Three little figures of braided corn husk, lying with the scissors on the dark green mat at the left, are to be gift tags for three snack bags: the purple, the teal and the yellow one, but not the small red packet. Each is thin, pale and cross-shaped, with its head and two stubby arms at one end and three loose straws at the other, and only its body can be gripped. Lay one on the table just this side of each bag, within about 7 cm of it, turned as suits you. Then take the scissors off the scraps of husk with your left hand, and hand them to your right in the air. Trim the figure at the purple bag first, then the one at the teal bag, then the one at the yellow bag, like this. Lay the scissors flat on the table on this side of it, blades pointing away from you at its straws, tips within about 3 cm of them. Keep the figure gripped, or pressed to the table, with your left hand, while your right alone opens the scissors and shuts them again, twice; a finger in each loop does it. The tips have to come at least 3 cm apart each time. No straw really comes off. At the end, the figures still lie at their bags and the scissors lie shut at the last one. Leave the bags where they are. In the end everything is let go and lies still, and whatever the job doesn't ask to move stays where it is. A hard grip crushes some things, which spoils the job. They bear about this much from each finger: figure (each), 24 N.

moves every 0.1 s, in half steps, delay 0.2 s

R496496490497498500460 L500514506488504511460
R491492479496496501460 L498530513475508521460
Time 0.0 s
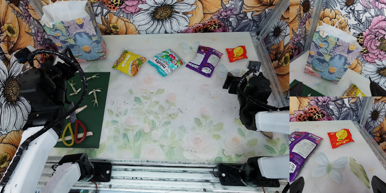C563 R594647352524532592597493477093 L418603346479509597589462523093

R487486469494494500471 L497542517467514529461
R484484463493494501491 L497540520464518535480
R481490463490492501495 L498536518465522536490
R481498460484490501500 L504536518464526537500
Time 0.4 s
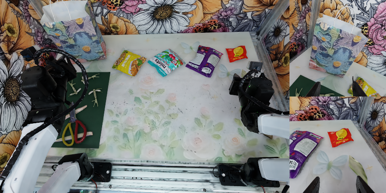C563 R594645350523533591597493478048 L418609347480519596593472525040

R483504459482488501500 L504538518462530536500
R481506457480488502500 L504540518462532536500
R481510457479488501500 L502540517462534533500
R481510457479488501500 L504542516464536532500
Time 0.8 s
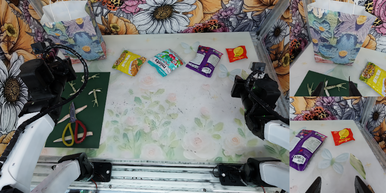C563 R592641345519536591598493482046 L416616350486534593598491518035

R480508459479486501500 L505542514464538529500
R478502460482486501500 L505542514465540527500
R480496461482486501500 L505542514465542525500
R480490464483486502500 L507542513467544523500
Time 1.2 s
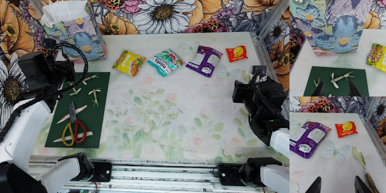C563 R590641339514543589599493488046 L415623353493550586600508503035

R478484466486486502500 L505544511467546520500
R478486466486488502500 L507544510468548519500
R480488464486488502500 L507544507470552515500
R480486464483488502500 L508544506470554512500
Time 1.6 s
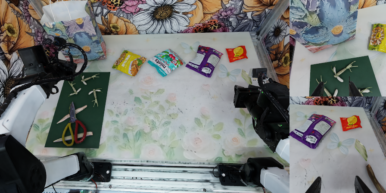C563 R587639333509550586600494494046 L415630356502564576597518482035

R481484466486488502500 L510544504472554508500
R481482466486488502500 L511546503473556504500
R481486466487488504500 L514546500477558499500
R482486467487488504500 L513548499477558497500
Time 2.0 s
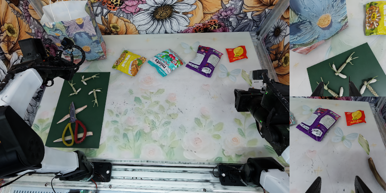C563 R585638328504555583600495499046 L413637359513576564589520458035

R482486470489488503500 L516546496480560491500
R484484471489488503500 L517544498482560487500
R485482473491490503500 L520544492485560481500
R485482473491490503500 L522542488486558477500
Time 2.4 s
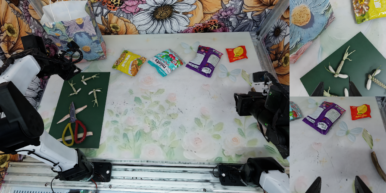C563 R583637323499561579600496504046 L412645362527582550574515435035

R489484480494492503500 L523528484491544479500
R489486483496492501500 L523522481495540477500
R489486486497494503500 L524516482498536474500
R490482487499494501500 L520516486498532474500
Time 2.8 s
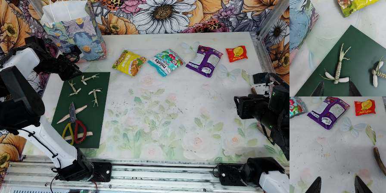C563 R581636320496564576600498507046 L412652364542583537557507418035

R492480491 L517514486496524476500
R490478493501494501500 L519512485495516480500
R490480490 L520506486498512483500
R490480490500494503500 L517508489496508484500
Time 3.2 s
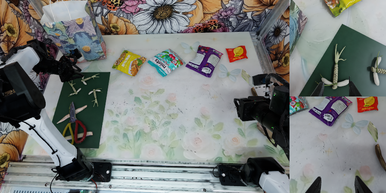C563 R581636318495566575600499508046 L412655364550581531547505412035

R490478490500494503500 L514512489496506484500
R492480494 L514516489495504486500
R493480496 L513510490495502486500
R494484497 L513506490496502487500
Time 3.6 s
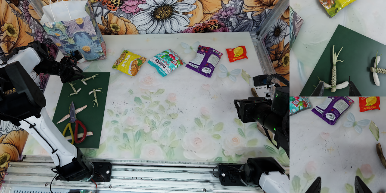C563 R580635317493567574599500510046 L413657364553580529543504410035

R494484500 L513504490496502487500
R496482501 L513504490495500486500
R496482501 L512504489495500486500
R496484501 L512504489495500486500
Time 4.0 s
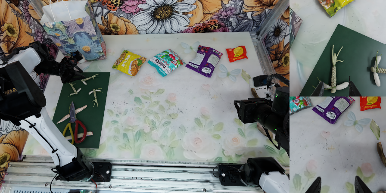C563 R580635316492568573599500511046 L413658364553580529542505409035

R497490500 L512504489495500489500
R499496501 L510502490495500491500
L507500493497500494500
L503500494
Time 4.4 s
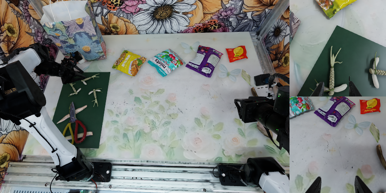C563 R579632316491566575599500512046 L414658363557577528542502409035

hold
hold
hold
hold
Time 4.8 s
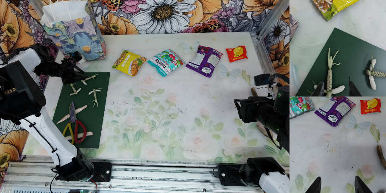C563 R579632316491566575599500512046 L415658363558576528542500409035

hold
L496516507
L493528515
L490538518
L487534524
L487522527507502504500
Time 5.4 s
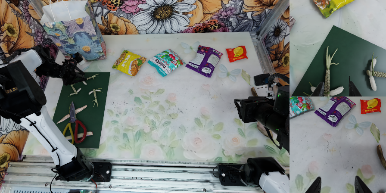C563 R579632316491566574599500512046 L415660362559576526542498409035

L487518527508502506500
L487516524510502507500
L490518521508502506500
L490518518508500506500
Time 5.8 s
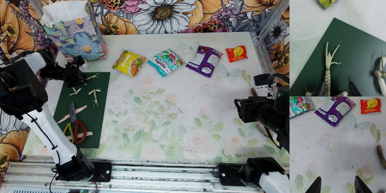C563 R579632316491566574599500512046 L414667363560576524542495409035

L491522514507500504500
L493516513507500504500
L494516508504500504500
L494516508
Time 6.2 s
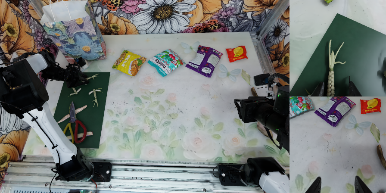C563 R579632316491566574599500512046 L414670364560576525541497409035

L496520507
L496518507
L494518506
L494516506
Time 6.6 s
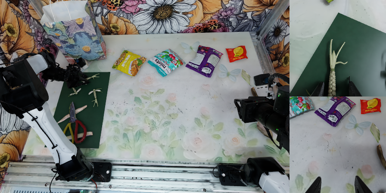C563 R579632316491566574599500512046 L414671365560576526542498409035

L496516504
L496516504501500504495
L494514506501500504495
L496514504500500506494
L497514500498500504494
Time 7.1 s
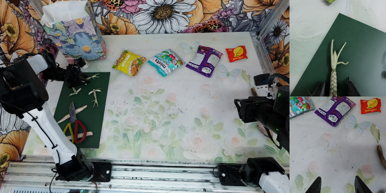C563 R579632316491566574599500512046 L413671365560576527542499409031

L497512500498500504494
L497512497497500503494
L499512496496500504494
L497510494496500504494
